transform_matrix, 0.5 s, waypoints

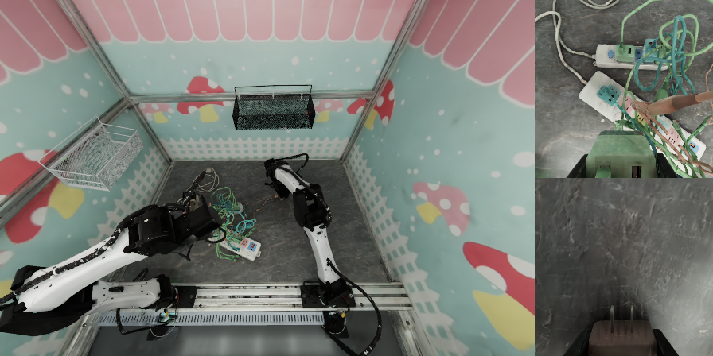R 462 -170 22, 13 -28 -95, -90 -44 1, 40. L 186 150 248, 57 8 -82, 19 -98 3, 40. Camera -58 -76 795, 63 0 -77, -1 -100 0
right matrix: 0.425 -0.896 0.125 0.462 -0.853 -0.443 -0.275 -0.170 0.302 0.010 -0.953 0.022; gripper: 0.040
left matrix: 0.803 0.188 0.565 0.186 0.170 -0.982 0.084 0.150 0.571 0.028 -0.821 0.248; gripper: 0.040

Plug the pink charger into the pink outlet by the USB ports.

right matrix: 0.425 -0.896 0.125 0.462 -0.853 -0.443 -0.276 -0.170 0.302 0.011 -0.953 0.022; gripper: 0.000
left matrix: 0.828 0.245 0.504 0.178 0.266 -0.963 0.031 0.144 0.493 0.109 -0.863 0.232; gripper: 0.000
